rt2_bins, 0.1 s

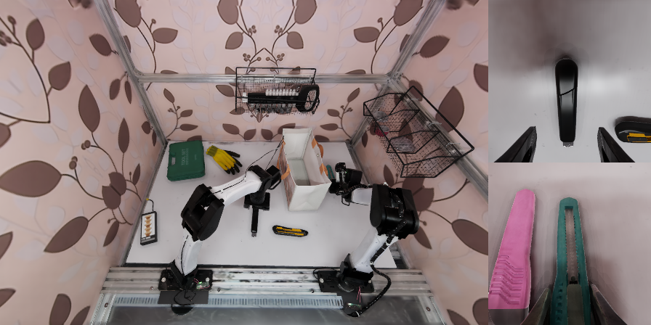R 440 -376 15, 72 -2 -69, -3 -100 1, 34. L 270 29 71, -1 1 -100, -11 -99 -1, 60. Camera -127 76 891, 62 1 -78, 1 -100 -1

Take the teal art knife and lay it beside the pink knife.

0 128 128 128 128 129 128 255 128 128 128 128 128 128 89
